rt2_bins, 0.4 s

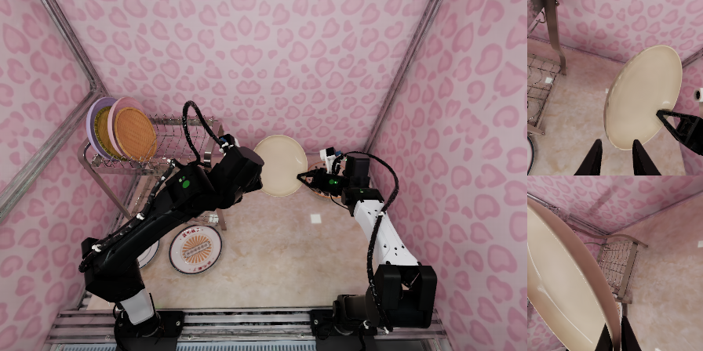R 375 -184 285, 53 78 -33, 26 -52 -81, 6. L 303 -19 393, 79 -23 -57, 1 -92 39, 30. Camera -122 -60 890, 64 0 -77, -1 -100 -1

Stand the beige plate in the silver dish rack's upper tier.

0 128 129 128 128 127 129 255 127 127 128 128 128 127 175
